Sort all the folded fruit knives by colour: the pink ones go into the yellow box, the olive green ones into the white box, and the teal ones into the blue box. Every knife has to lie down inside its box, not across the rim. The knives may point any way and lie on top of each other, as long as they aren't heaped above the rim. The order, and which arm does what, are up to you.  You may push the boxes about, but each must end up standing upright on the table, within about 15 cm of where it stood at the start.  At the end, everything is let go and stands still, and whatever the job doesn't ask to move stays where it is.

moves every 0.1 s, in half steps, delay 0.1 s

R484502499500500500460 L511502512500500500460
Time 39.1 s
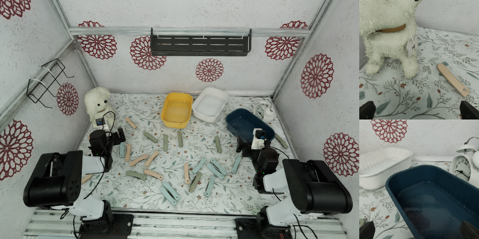C551 R582673363498519598600500502095 L411675377480536591598500521095

R468504499500500500460 L521506525500500500460
R450508498486500499470 L530510537490494494470
R448510496472502499490 L530502545481488487490
R454508498460506500495 L524496545475478483495
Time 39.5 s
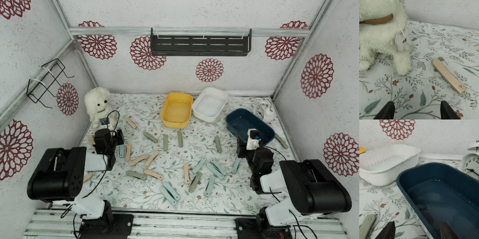C551 R576674362494522597600499506049 L415678380482540590598500520048

R460512500454508498500 L520510535465474480500
R464540492440508497500 L517530523455470478500
R463562482432508495500 L517546515449468478500
R463560478432508495500 L516550509447464480500
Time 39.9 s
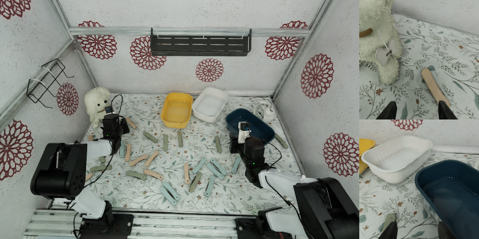C551 R567670365493534594600500508047 L420674388479549585596494527046

R463548476436508495500 L516548505447464482500
R463544478438506495500 L516544503449462486500
R465548476438506495500 L516540501449460488500
R467550473440506493500 L514538497452460490500
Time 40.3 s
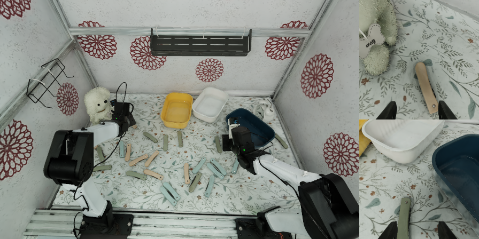C551 R557674364493562578600501508047 L425678395474570567590492543046

R473546471446504494500 L510534492456464492500
R479538473454504494500 L503530484462468496500
R487534475464504496500 L501526480468474499500
R487528479472502497500 L503520482474478501500
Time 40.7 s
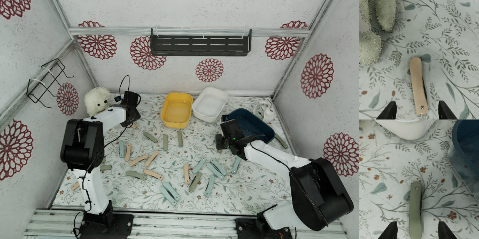C551 R552679363495578563600500508047 L429681399471581552583494556046

R489526482478502499500 L503516486478482503500
R487520489482500501500 L504512492482484505500
R486516493486500501500 L502510494484486505500
R484514495486500503500 L502508496484488505500
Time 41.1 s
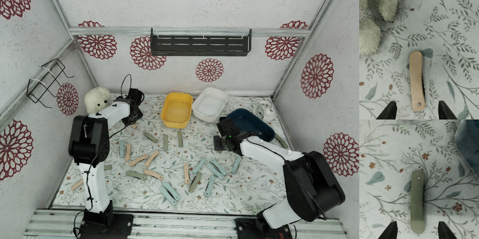C551 R551683361497585553600499507047 L431683399469586541578498563046

R486510497490500502500 L500508494486490505500
R488504497492500502500 L496506490490492506500
R492500496 L493506486490494506500
R492498498 L493504488492496506500
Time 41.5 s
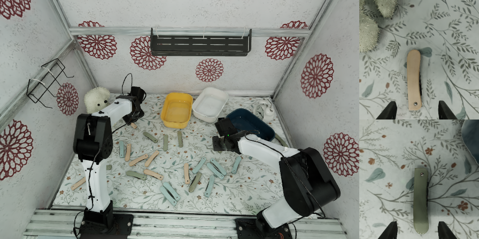C551 R550685361497587549600500507047 L432683400469587537576500565046

R492498498 L494504492494496506500
R492498498 L494502494496496506500
R494498498 L496502494496496506500
L498500496
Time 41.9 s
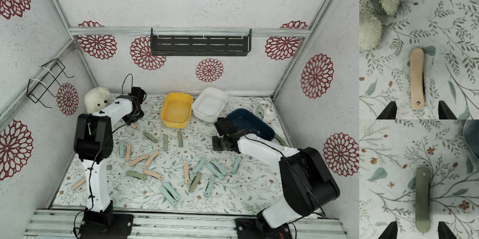C551 R549684361496587548600500507047 L432684399467588535575502566046

hold
hold
hold
hold
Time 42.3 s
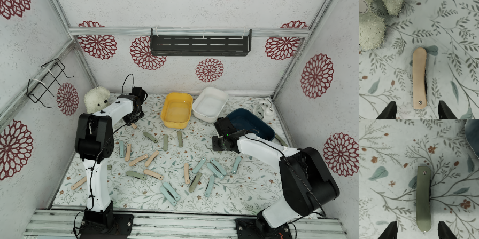C551 R549685360496588548600501507047 L431684399465587533574505567046

hold
R502510506 L496510506
R507520512 L492520510
R509528518 L491528514
R511530522 L489532519
R511530522 L489530521
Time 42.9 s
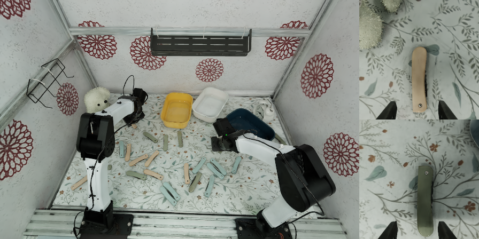C551 R549688361496589546600501507047 L432687399465588532574505567046

R511532522 L485530521504498498500
R509534520 L481528521
R507534516 L481526521
R507530514 L485522519
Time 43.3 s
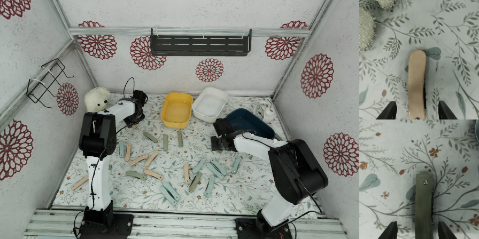C551 R549692364496588547600501506047 L430692401464588532573505568046

R509526512 L487518517
R508524510 L489516517
R508520508 L491512514
R508520504 L490514510
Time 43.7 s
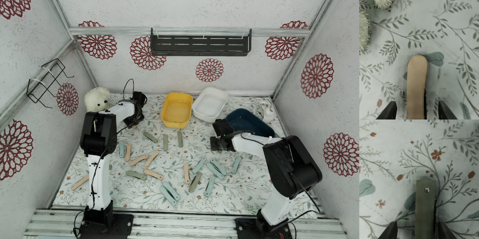C551 R549695366496588547600501507047 L429695403464587532573505568046

R510522500 L492516508
R510522498 L494516506
R512518495 L494514504
R512516495 L494514500
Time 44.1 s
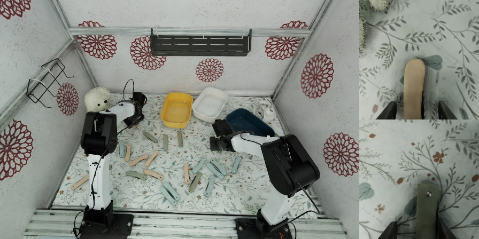C551 R549696367495587548600502507047 L429695404464587534573504568046

R512518493 L494512498
R512516493 L492512498
R512518491 L492512498
R512516489 L494512496
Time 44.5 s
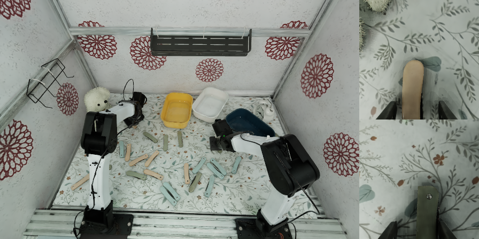C551 R549696368495587549600502507047 L428696404464587534573503568046

R511516487 L498510496
R511518487494500496500 L504508496
R509516486494500496500 L504506496
R509516486494500496500 L504506496
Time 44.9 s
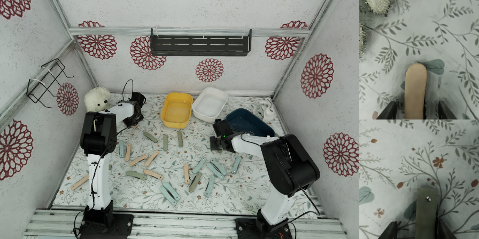C551 R549696368494586551600502508047 L428696404464587534573504568046

R509516486492500496500 L502506496
R509516486492502496500 L502506494
R509516486492502496500 L502506494
R509516486492502496500 L502506494
R509516486492502496500 L502506494
R509516486492502496500 L502506494
R507514488494502498500 L502506494
R508514490494502498500 L502506494
R508514490494500498500 L502506494
R508514490494500498500 L502506494
R508514490494502498500 L502506494
R508514490494502498500 L502506494
R508514490494502498500 L502506494
R508514490494500498500 L502506494
R508512490494500498500 L502506494
R508514490494502498500 L502506494
R508514490494502498500 L502506494
R508514490494502498500 L502510494
R508514490494502498500 L502516494
R508512490494500498500 L502516494
R508512490494500498500 L502514494
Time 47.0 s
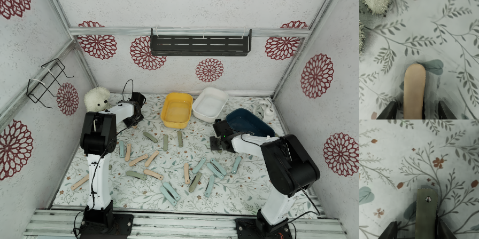C551 R549696368494586551600502508047 L428696405464587535574503567046

R508514490494502498500 L502516494
R508514490494502498500 L502516494
R508514490494502498500 L502516494
R508512490494500498500 L502514494
R508514490494502498500 L502514494
R508512490494502498500 L502516494
R508514490494502498500 L502516494
R508514490494502498500 L502516494
R508514490494502498500 L502516494
R508512490494500498500 L502514494
R508514490494500498500 L502516494
R508506490494502498460 L502506494496500500460
R508500490494502498460 L502498494496500500460
R505500488494500498474 L502498494496500500475
